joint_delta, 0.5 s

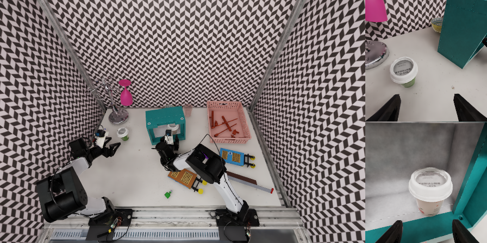R joints 53 128 69 40 54 16, 423 29 81, 98 -5 -21, -4 -100 2, 63. L joints 29 81 36 5 53 33, 353 347 132, 79 -47 -39, -50 -86 2, 68. Camera -119 -55 878, 64 1 -77, 0 -100 -1

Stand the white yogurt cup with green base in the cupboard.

R508478491470515533499 L540771484876558441510
